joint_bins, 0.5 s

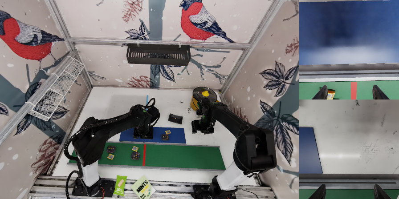R joints 7 98 71 -63 1 7, 299 -267 82, 0 0 -100, 0 -100 0, 64. L joints -43 107 79 -61 1 -42, 256 67 71, 1 -2 -100, -1 -100 2, 63. Camera -82 29 809, 66 2 -75, 4 -100 1

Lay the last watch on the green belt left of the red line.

128 128 128 128 128 128 177 114 166 182 111 128 114 179
